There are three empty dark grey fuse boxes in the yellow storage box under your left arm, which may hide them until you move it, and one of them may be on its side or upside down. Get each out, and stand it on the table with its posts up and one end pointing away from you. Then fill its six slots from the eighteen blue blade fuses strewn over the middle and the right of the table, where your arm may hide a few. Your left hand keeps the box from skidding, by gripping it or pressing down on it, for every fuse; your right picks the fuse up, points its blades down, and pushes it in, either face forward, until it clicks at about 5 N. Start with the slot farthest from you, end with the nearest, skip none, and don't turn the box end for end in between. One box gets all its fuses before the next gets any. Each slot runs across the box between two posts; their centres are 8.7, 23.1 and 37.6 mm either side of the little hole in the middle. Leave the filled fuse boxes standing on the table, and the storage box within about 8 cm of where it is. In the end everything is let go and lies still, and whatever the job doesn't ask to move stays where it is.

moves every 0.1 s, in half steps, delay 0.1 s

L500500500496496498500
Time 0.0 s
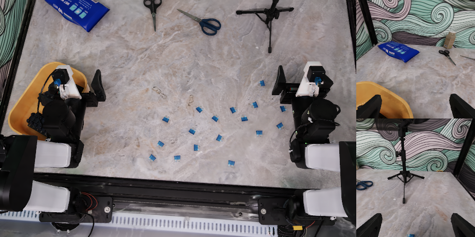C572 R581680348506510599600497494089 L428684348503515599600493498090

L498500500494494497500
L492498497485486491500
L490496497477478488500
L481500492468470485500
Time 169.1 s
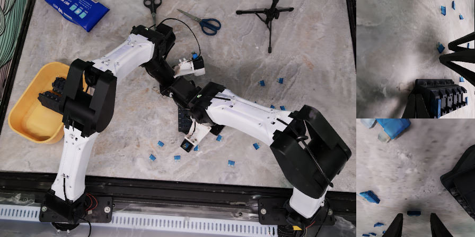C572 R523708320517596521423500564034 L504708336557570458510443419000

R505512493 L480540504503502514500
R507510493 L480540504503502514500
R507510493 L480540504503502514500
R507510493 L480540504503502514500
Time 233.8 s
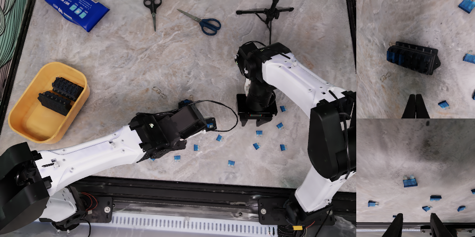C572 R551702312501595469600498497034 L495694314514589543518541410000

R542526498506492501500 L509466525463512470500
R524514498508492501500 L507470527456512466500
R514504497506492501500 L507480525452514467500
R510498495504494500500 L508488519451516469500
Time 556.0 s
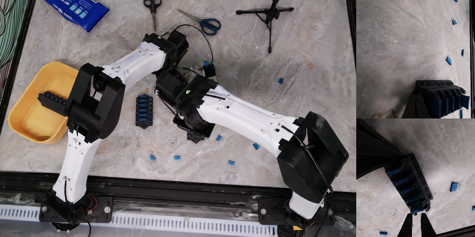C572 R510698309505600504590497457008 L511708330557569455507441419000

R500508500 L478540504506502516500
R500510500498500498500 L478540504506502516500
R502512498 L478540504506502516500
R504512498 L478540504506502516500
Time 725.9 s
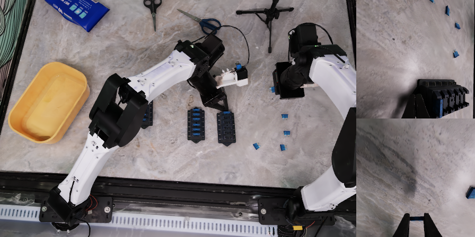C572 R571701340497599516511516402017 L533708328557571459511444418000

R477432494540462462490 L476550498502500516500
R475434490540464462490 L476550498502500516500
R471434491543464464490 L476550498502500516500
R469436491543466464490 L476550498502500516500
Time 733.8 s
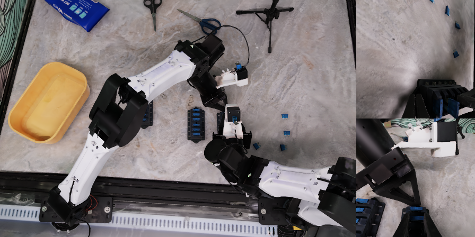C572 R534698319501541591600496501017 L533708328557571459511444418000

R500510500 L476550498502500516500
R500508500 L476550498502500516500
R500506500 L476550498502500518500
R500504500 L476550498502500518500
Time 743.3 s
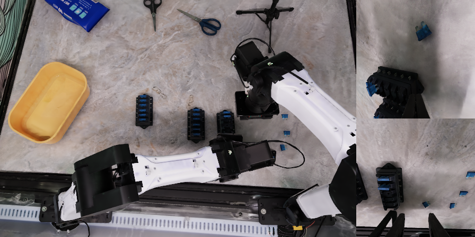C572 R547689316504600500600496502029 L534703300517587546496547412000

R431532517498506498500 L495520509
R439536512 L495524507501498506500
R457536510 L493528507499498506500
R473534507 L490532505499498508500
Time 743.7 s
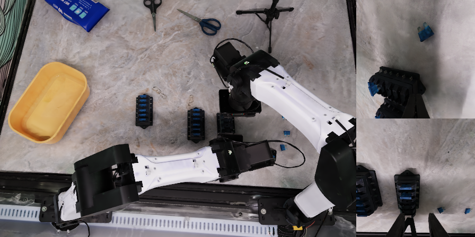C572 R537692318504600500600496501029 L534703301517587546496548412000

R479534506 L488536505499498508500
R484530504 L488540505499498510500
R488526501 L488542505499498510500
R492524499 L488542505499498510500
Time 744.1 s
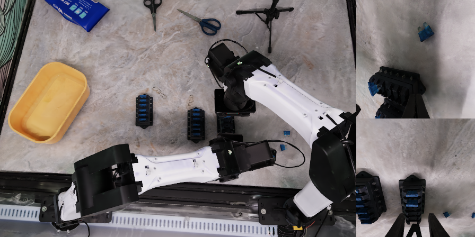C572 R535695320504600501600496499029 L534703301517587546496548412000

R494522497 L488542505499498510500
R493520495 L488542505499498510500
R493520495496498496500 L488540505499498510500
R495520492494498497500 L490534503499498508500
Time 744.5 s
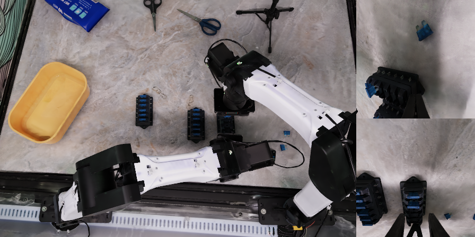C572 R535695320504600501600496499029 L534705301516587546495547412000

R495518494 L494518503
R498510496 L492512499498500504500
R500504498 L487520493495500507500
L487520493495500507500
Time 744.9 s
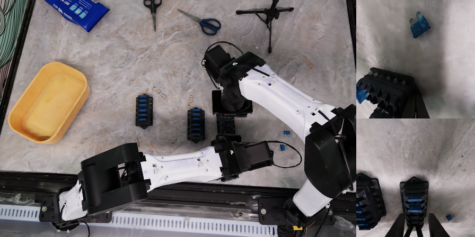C572 R534697319505600499600495499029 L533708301514588546495547412000

L483524490493500509500
L479530486491502511500
L474534484491502513500
L474536482489502513500
L470540481487502515500
L468544479488502517500
L466546477486502517500
L468546477486502517500
L468546479488502517500
L466544479488502517500
L466544479488502517500
L468544479488502517500
L468546479488502517500
L466546479488502517500
L466544479488502517500
R500502498500500500480 L466544479488502517500
R498502498500500500480 L466544479488502517500
R498504498500500500487 L466546479488502517500
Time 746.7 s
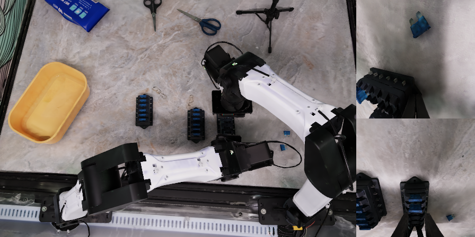C572 R534697319505600499600495500015 L533708301514588546495547412000

R496506500 L466544479488502517500
R496508498498500500500 L466544479488502517500
R498510500 L466546479488502517500
R498512500496500500500 L466544479488502517500
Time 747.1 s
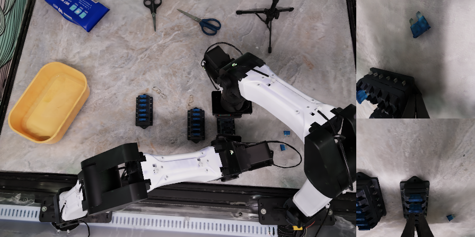C572 R534698319505600498600495500004 L533708301514588546495547412000

R498512500 L466544479488502517500
R500516498496500498500 L466546479488502517500
R504518496496502496500 L466544479488502517500
R509534487491502493500 L466546479488502517500
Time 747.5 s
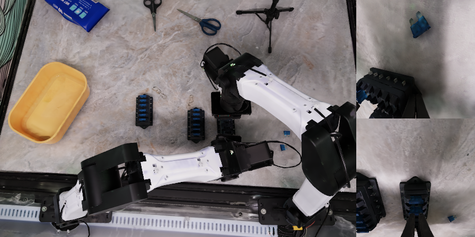C572 R534699319505600497600495500004 L533708301514588546495547412000

R512546481487500491500 L466544479488502517500
R514552477485500489500 L466546479488502517500
R517560472481500488500 L466544479488502517500
R521566466479500488500 L466544479488502517500
R523572464479500486500 L466546479488502517500
R524576461476500484500 L466546479488502517500
R526578459474500484500 L466544479488502517500
R526578457474500484500 L466546479488502517500
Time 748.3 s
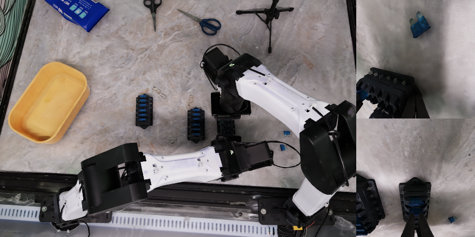C572 R534700319506600496600494500004 L533708301514588546495547412000

R528580455474500484500 L466544479488502517500
R530576455474500482500 L466544479488502517500
R531582451472500483500 L468544479488502517500
R531580451472500483500 L466544479488502517500
R531578451474500482500 L466544479488502517500
R531576451474500482500 L466546479488502517500
R531576451474500482500 L466544479488502517500
R531578451472500483500 L466544479488502517500
R531576451472500483500 L466546479488502517500
R531576451474500482500 L466544479488502517500
R531574453474500484500 L466544479488502517500
R526564459479500486500 L466544479488502517500
R523552466483500488500 L466546479488502517500
R518528476489500491500 L466546479488502517500
R511502489496500496500 L466544479488502517500
R508488495500500500500 L466546479488502517500
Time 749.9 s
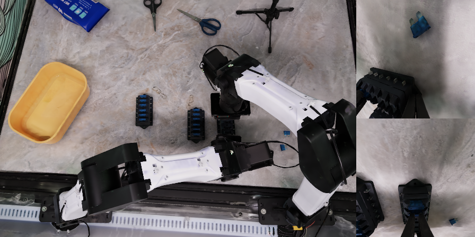C572 R534701319506600496600494500004 L533708301514588546495547412000

R521466486 L466546479488502517500
R532440479494500501500 L466544479488502517500
R536426474494500501500 L466544479488502517500
R550426477492500503506 L479518486493502509500
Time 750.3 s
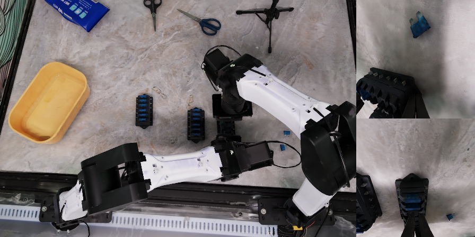C572 R536699316507600493600493500004 L533708301514588546495547412000

R560436478492498503506 L491492495496500500500
R572448475488498501500 L504466500501500492500
R560460476490496501500 L508460501501500490500
R566478475490494503514 L504456498501500488500
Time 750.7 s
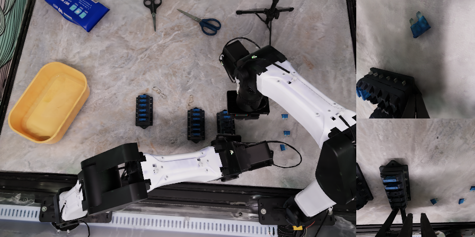C572 R544691314506599489600494497009 L533708301514588546495547412000

R576494476488494503514 L501450494503500486500
R590504479488494503508 L501446490502500484500
R565500488492494503500 L503450492503500486500
R559506490494492505511 L505446487502500484500
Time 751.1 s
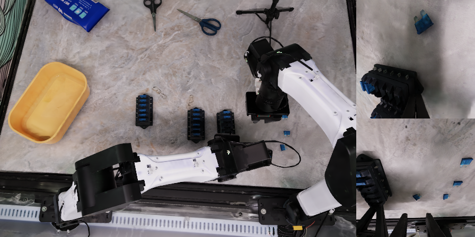C572 R556692312505598483600494496023 L532705301515587547496548412000

R562514494496490504511 L500440484502500482500
R576524493494492505506 L496432478502500480500
R560516500498494504500 L502436482502500482500
R555526505498492504500 L503440490496500482500
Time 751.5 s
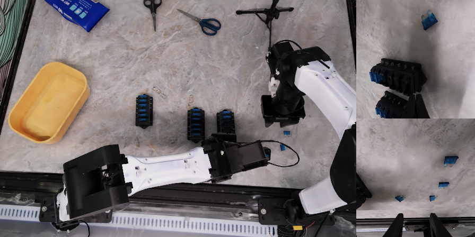C572 R566695310503597477600496495033 L530700301519586547499548413000

R555540507496490504500 L497448494488500483500
R561552504494490503500 L492450497484500483500
R555556505492492503500 L481450510470500481500
R543552506494492501500 L472454521458500480500
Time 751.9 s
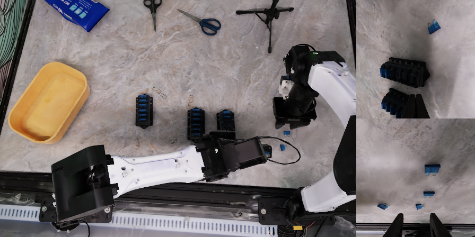C572 R574701310500596474600499496033 L530695301524586545503545411000

R525532508498492500500 L469464529450500479500
R517516504500492500500 L474470525445504477500
R510504503502494500500 L485472516443508473500
R510502499 L497466512443510469500
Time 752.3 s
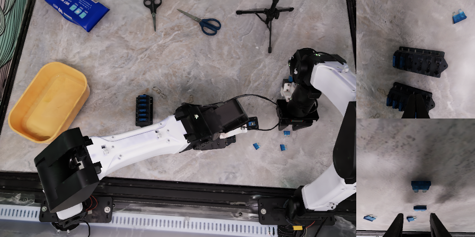C572 R577706311500596472600500498033 L523694311528592528513525404000

R510500497 L503464514443510467500
R510500497 L505470514441510470500
R508498499 L514490515439512472500
R504498498 L519502512437512474500
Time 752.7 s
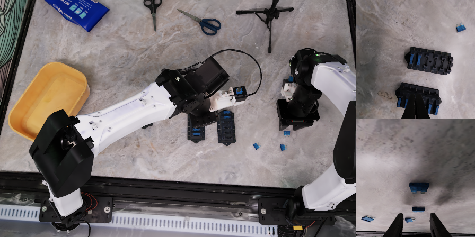C572 R578707311500596472600500499033 L521690321540591506519499402000

L534508515437512472500
L544506518437510470500
L550506515441508470500
L545504510443508471500
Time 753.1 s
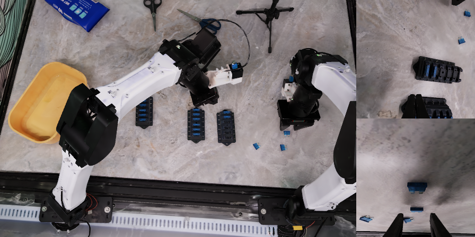C572 R579707311501596472600499500033 L524695331549585484518471406000

L533494491456508478500
L528496475464508481500
L525496465472508485500
L523494470479508486500
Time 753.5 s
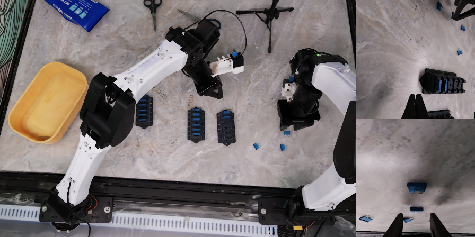C572 R579707311501596472600499500033 L528700335555578470516454412000

L523498472485508487500
L519500470487506489500
L519498470489506489500
L517500470489506491500
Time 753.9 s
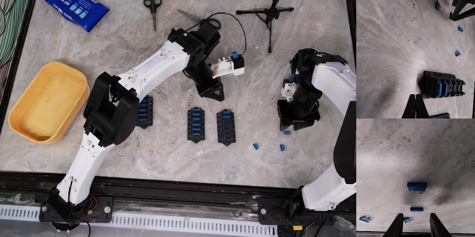C572 R579707311501596472600499500033 L529702334556576466515451414000

L517500470491506491500
L519502468491506491500
L519504466491504491500
L519498470491504491500
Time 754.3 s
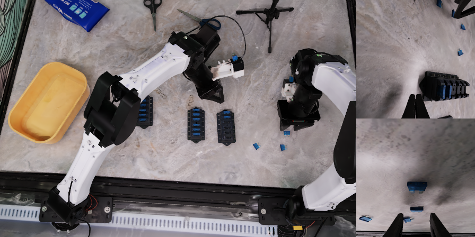C572 R579707311501596472600499500033 L530705333556575466515450415000

L519492472493504489500
L520482478495504488500
L518480476493506489500
L518474478493506489500
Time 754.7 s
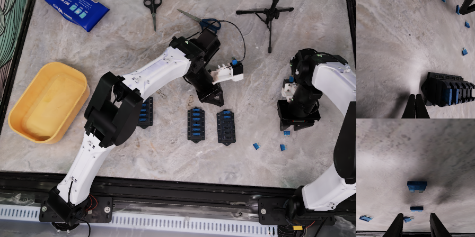C572 R579707311501596472600499500033 L530708333556575465515450415000

L518472476493506489500
L518472478493506489500
L518472478493506489500
L516474480495504490500
L511478487497504492500
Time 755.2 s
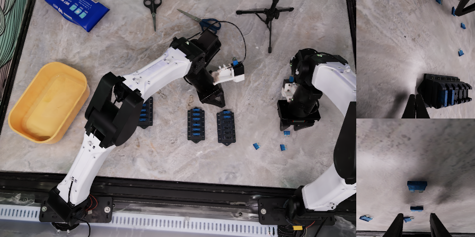C572 R579707311501596472600499500033 L531707331557573463513448416000

L505482493
L502484500
L500488502
L498488504
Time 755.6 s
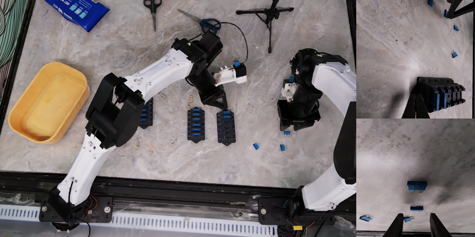C572 R579707311501596472600499500033 L532706329558571461511446417000

L498490504
L498490504
L498492504
L498496504
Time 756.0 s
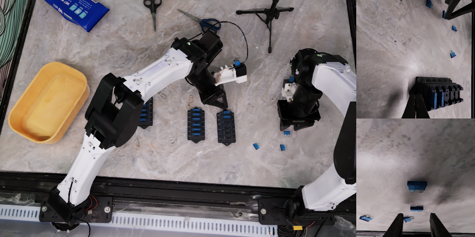C572 R579707311501596472600499500033 L532705329559571461510446416000

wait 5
L500504500
L500504500
hold
L498504500
R500502500 L500504498
R500504500 L504504496
R500510500 L505504493498500500500
R500514502 L505504491496500498500
